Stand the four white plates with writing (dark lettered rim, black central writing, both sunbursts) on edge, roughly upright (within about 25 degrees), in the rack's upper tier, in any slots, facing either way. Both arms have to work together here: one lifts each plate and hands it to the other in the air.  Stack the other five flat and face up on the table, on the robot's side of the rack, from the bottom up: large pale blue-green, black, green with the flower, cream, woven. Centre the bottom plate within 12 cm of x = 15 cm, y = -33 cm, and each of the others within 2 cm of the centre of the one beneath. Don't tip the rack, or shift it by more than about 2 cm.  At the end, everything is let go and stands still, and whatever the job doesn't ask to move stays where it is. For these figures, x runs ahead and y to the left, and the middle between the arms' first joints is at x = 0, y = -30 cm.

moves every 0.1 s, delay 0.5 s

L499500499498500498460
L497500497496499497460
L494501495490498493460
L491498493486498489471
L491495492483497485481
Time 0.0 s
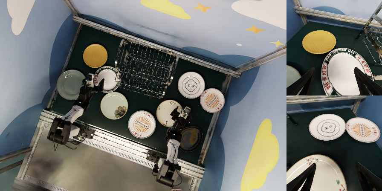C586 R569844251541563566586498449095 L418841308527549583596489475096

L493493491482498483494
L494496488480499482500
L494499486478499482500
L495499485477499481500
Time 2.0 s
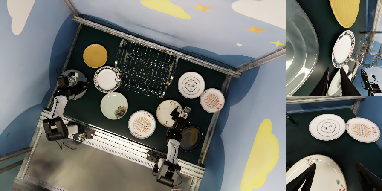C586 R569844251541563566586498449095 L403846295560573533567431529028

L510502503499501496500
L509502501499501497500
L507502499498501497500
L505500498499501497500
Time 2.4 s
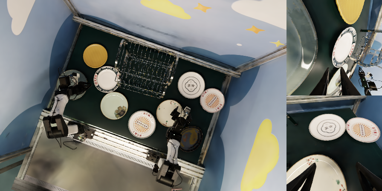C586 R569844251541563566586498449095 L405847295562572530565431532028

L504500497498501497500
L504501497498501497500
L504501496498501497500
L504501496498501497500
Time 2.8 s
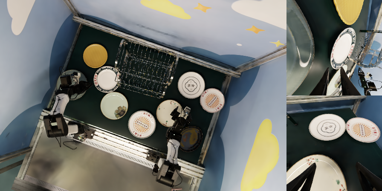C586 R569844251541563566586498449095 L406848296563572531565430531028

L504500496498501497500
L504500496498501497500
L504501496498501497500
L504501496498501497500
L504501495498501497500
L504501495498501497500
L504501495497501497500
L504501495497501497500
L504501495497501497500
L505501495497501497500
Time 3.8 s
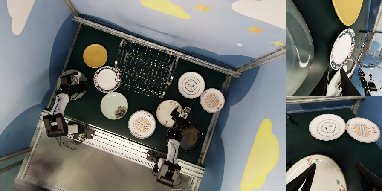C586 R569844251541563566586498449095 L406848297563571531564430530028

L504501495497501497500
L504501495497500497500
L504500495498500498500
L504500495498501498500
L503500495
L503500496
L503500496
L503500496
L503500496
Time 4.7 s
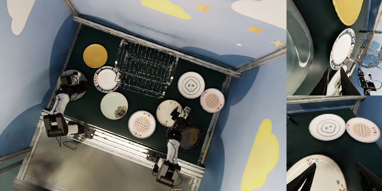C586 R569844251541563566586498449095 L406848297563571531564430531028

R496498499500498498460 L507506496
R491495497500495497460 L510512497
R480489493501489493469 L515520498500500498500
R471481491502484489489 L517525501
R464477490503480486494 L516522506
R463476490502478485500 L515517513503498499500
R462479489501478485500 L511511516504498500500
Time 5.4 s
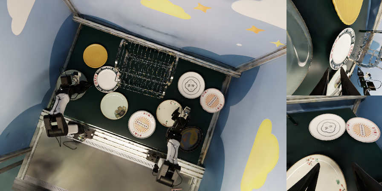C586 R569845250541563566586497449055 L408849296564571530564429531028

R462480488500478485500 L508509514504498501500
R461483486500477484500 L503506510503498501500
R461484485499477484500 L500503507502498501500
R461486484498477484500 L498502504501498502500
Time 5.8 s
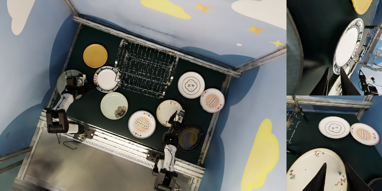C586 R559839247536556575593488465045 L414857295566570527563429532028

R460487485498478484500 L498502503
R461489484497478484500 L498503502500498502473
R461491483497478484500 L498503502501498502473
R463490482497479483500 L499502502501498501490
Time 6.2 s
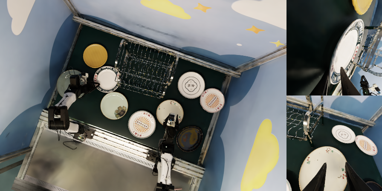C586 R547831243525548584596475486045 L416858297567569529562427530028

R463487483498479483500 L498503500500498502493
R464483484499480483500 L498503500500499502493
R467478486500481483500 L498503500500499502493
R467473486502481483500 L498498500501499500493
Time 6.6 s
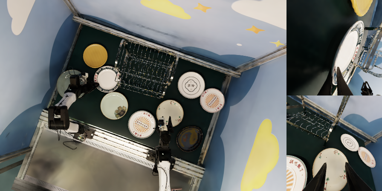C586 R534824239511544589591460508045 L416858298567568530562427529009

R468474486502482483500 L498492500502499498493
R468475486503482483500 L499477500504499492493
R469474486503482483500 L500463500507499487493
R470473486503482484500 L500451499509500483493
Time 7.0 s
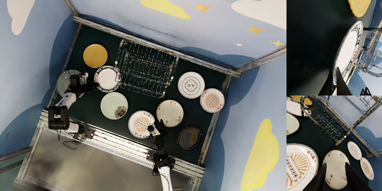C586 R520820234494544590579447531045 L416858298567568530561427530008

R469473487503482484500 L500446498510500481495
R481481492503489488500 L504453501510502482495
R481483492503489488500 L503451492511505484495
R478481490503487487500 L500452482511506486495
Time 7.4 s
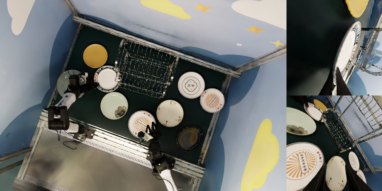C586 R507814229480544587560435547045 L416855298570564532557423528006

R473477490503485487500 L495457469509507490495
R475476492504486489500 L495463461508509493495
R480481494503489490500 L497470456505510495495
R488486496503493493500 L501477465504509495495
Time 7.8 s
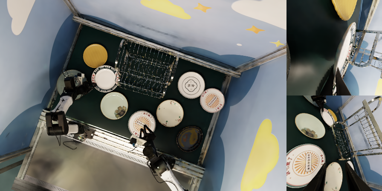C586 R498809225470546584542428555045 L414848296575556536548417530006

R490489501503495495500 L504478462503509494495
R490492505503496496500 L506475460504509493495
R487492508503495496500 L506472454504509492495
R486491510503496499500 L515466455503511493495
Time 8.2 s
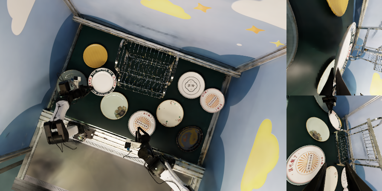C586 R488805221461549578523423560045 L409841287576554536547416527006

R487489511504497502500 L524463457500513493495
R490485509504499504500 L523468469500511493495
R493483506504499504500 L529465478499512495495
R495484505504499504500 L533462488498512499495
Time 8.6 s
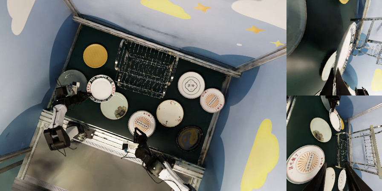C586 R486806222462553576514422561045 L408839275576557530551418527006

R496484504504499504500 L534459494500512500495
R496484504504500504500 L534458494499509501495
R496485504503500504500 L532460492497506502495
R497485504503500504500 L534460491497506503495
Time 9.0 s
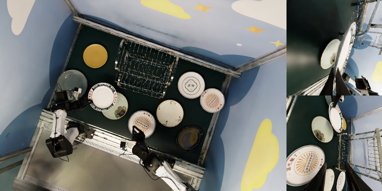C586 R483808223462555574510422562045 L413834264579558519553419525006

R496485503503500504500 L536458492497506503495
R497485504503500504500 L537457496497505503495
R497485503503500504500 L537458499497504503495
R497485503503500504500 L525469502
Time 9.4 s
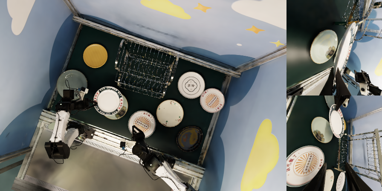C586 R483808224461554575510422562045 L424826261578563505561423517006

R497485503503500504500 L523473502498500500495
R497485504503500504500 L522475501499500500495
R497485503503500504500 L526473501500502500495
R497486503503500503500 L526471502501503498495
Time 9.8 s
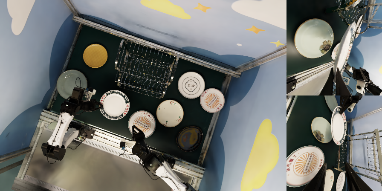C586 R483808224461554575510422562045 L435817257572569493569429513006

R497488503503500503500 L521473503502502498495
R497489502503500503500 L516476503502501497495
R497489502502500503500 L514477502503501497495
R498490502502500502500 L513478502503501496495
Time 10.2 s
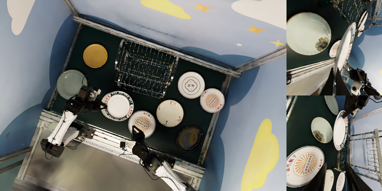C586 R483807224461553575510422561045 L442814256568572488573434515006

R498490502502500502500 L514478502503501496495
R498490502502500502500 L515478502503501495495
R498490502502500502500 L515477502503501495495
R498490502502500502500 L513478503504501494495
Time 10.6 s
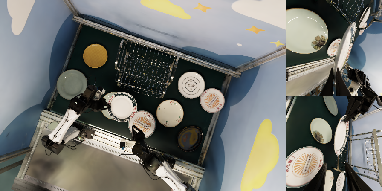C586 R483807224460553575511422561045 L446811256565574485576437515006

R498490502502500502500 L511479504504501494495
R498490502502500502500 L509480504504500494495
R498492501 L508480504504500494495
R498496501 L508480504505500493495
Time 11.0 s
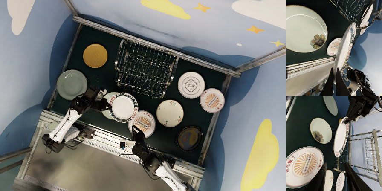C586 R483806224460553575511421561045 L448810255563576483577438515006

L508480504505501493495
L508480504505501493495
L508480504505501493495
L508480504505501493495
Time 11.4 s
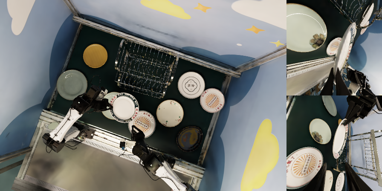C586 R482804224460551576512421560045 L449810255563576483578439515006

R495503505500500502500 L508480504505501493495
R491507510499500503500 L508480504505501493495
R484514517499501504500 L508482503505501493495
R481520521498501506500 L506486502503501494495
R481522522498501505500 L504490500502501495495
R484522521498501505500 L504491499501501496495
R488514517500500504500 L504491499501501496495
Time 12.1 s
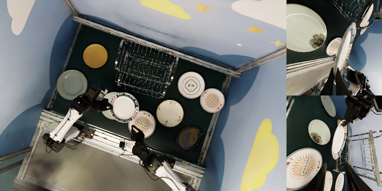C586 R481804226459550576513420559045 L450809256564576484577438514006

R491512513500500504500 L503491499501501496495
R496510506 L503492499501501496495
R498510502 L503493499501501496495
R501510499498500500460 L503493499501501496495
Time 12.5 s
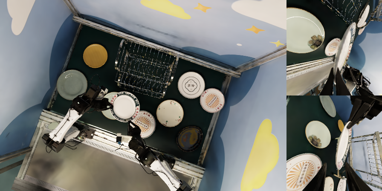C586 R475810233459551576515422561045 L450807256564575485576437513006

R502512498498500500460 L503493499501501496495
R503513498497500499477 L503493499501501496495
R502511498498500499495 L502493498500501497495
R502511498498500498495 L502493498500501497495
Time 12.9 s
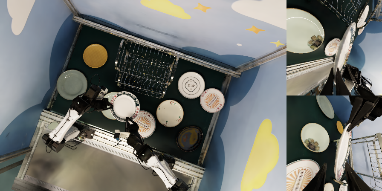C586 R472810236457548577518421559045 L450807257565575485576437513006

R502511498 L502494497500501497495
R502511498 L502494498500501497495
R502511498 L502494498500501497495
R502512498 L502494498500501497495
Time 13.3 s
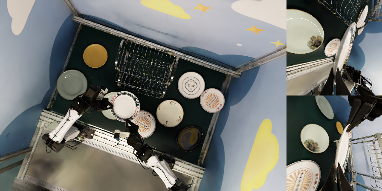C586 R472810237457548576519422560005 L451807257565575486576436513006

R502511498 L502494497500501497495
R502511498 L502494497500501497537
R502511498 L502494497500501497537
R502509498 L501496498500500498525
L498502500
L498503500
L498503500
L498503500
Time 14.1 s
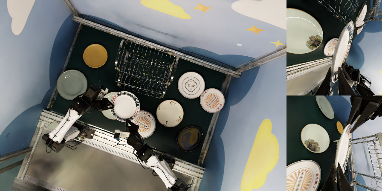C586 R473813236457550575518423562005 L452805256568572485573433512041

L494498501
L489494502
L484488503
R500498500 L481486503
R499495501 L480490502500500503500
R497487504504501504496 L479500498498500507500
R496482506506501505496 L481506496496500508500
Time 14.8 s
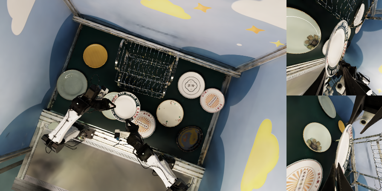C586 R473814236457551575518423562005 L451804256568572485573433512042

R496481507506501506496 L483510497496500509500
R496481507506501506496 L484511498496500508500
R495480507506501506496 L484511499496500508500
R495479507506501506496 L485511500496499508500
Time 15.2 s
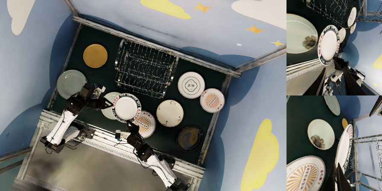C586 R474818234459556572513425565005 L448795258572568488569428509042

R496479507506501506496 L485510500496499508500
R496479508506501506496 L487512500495499509500
R496479508506502506496 L488514500495499509500
R496479508506502506496 L490517500495499509500
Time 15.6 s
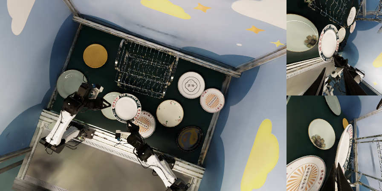C586 R474818234459556572513426566005 L446793258572568487569428509042

R496479508506502506496 L491519500495499509500
R496479508506502506496 L491519501495499508500
R496479508506502506496 L491519501495499508500
R496479508506502506496 L491519501495499508500
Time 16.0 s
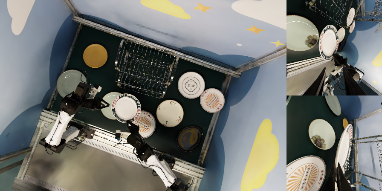C586 R474818234459556572513426566005 L444790258572568488569428508042

R496479508506502506496 L492519501494499509500
R496480507506502505496 L492519501494499509500
R497482507505502505496 L492519501494499509500
R498484506505502504496 L492518501495499508500
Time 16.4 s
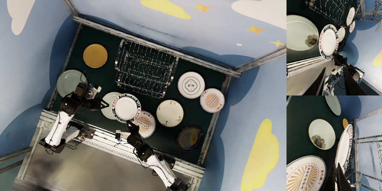C586 R474818234459556572513426566005 L444790258572568488569428507042

R498484505504501504496 L492518501495498508500
R498485505504501504496 L492518501495498508500
R498485505504501504496 L492518501495498508500
R498485505504501504496 L492518501495498508500
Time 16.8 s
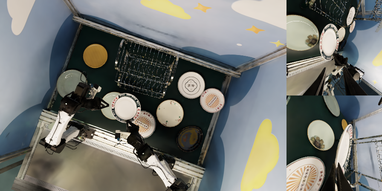C586 R473817234458554573514425564005 L444791258572568487569428508042

R498486505504501503496 L492518501495498508500
R498486504504501503496 L492518501496498508500
R499486504503501503496 L493516501496499507500
R499486504504501503496 L495512500497499506500
R498486504504501503496 L496509500498500504500
R498486504504501503496 L496507500499500503500
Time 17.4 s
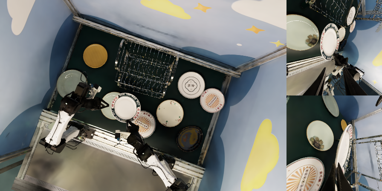C586 R473817235458554573514424564005 L444791258572568487570429509042

R499486504503501503496 L497506500499500503500
R499486504504501503496 L497506500499500503500
R498486504504501503496 L497506500
R499486504504501503496 L497506500
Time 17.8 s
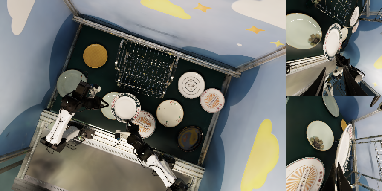C586 R473817235458554573514424564005 L443793258569571485572432511042

R499486504504501503496 L497506500
R502479503504502506496 L498506500
R506471502505503509496 L498505500
R512459500507504513496 L500509497500500502486
R517451497507504517496 L502514494500500502486
R517451494506503518496 L504517492501499501492
R517453493505503518496 L508520487503499500500
R516455492504502517496 L512523483506498499500
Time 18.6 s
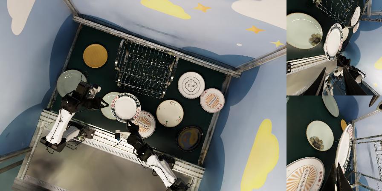C586 R474815235457552574516424563005 L443794258569571485573432511042

R516454491503501518496 L514526482507497498500
R510462493503500514496 L512518492506496498500
R509458493504500515496 L513518495507495498500
R510456493505500516496 L517521494507495497500
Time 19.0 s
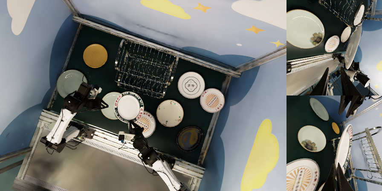C586 R480801234455538580532423555005 L443800255567572483574434513028

R515451492505501518496 L518530486507495498500
R511456492505500515496 L514520492506495497500
R510452491506500516496 L516517496507494496500
R510452491506499516496 L518519496508493495500
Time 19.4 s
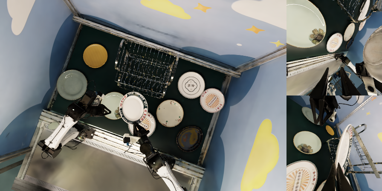C586 R486792233454530583544426551005 L446808248567573486574434510028

R515450490506500518496 L520527488508494496500
R511457491505500515496 L516518493506494496500
R511454490506499515496 L518515497507493495500
R510453489506498516496 L520517497508493494500
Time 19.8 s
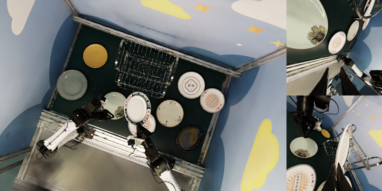C586 R491782232454521586555431546005 L449817241567574488575434509028

R514449489507499518496 L521525488508494494500
R510457489506499514496 L517517494506494495500
R506455494507499515496 L520514497507492493500
R504454500506499517496 L524515498507492492500
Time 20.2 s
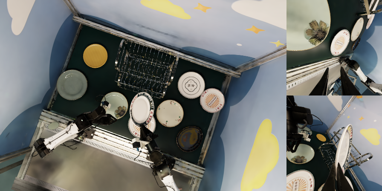C586 R496772231455511589566437541005 L453827235566574491575434507028

R505452504506499518496 L524524491507493494500
R503448515507501520496 L524523494505493495500
R498448524507502521496 L527514502505493493500
R495450529507502521496 L528508505504493491500
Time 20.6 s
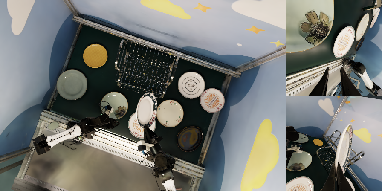C586 R501762229457502590575445537005 L456836229567574494575434504028

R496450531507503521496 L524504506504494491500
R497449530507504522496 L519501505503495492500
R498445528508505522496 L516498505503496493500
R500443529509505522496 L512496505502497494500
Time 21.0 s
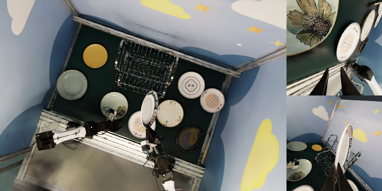C586 R503753234460496592584458535005 L461847224565576497576435502028

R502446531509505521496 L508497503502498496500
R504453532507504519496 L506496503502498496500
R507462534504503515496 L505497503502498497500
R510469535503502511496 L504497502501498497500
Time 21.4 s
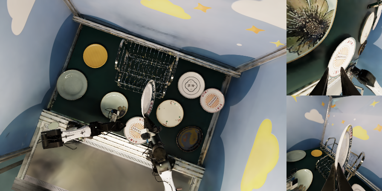C586 R500748248465494594591473532005 L465850225568573501573432504028

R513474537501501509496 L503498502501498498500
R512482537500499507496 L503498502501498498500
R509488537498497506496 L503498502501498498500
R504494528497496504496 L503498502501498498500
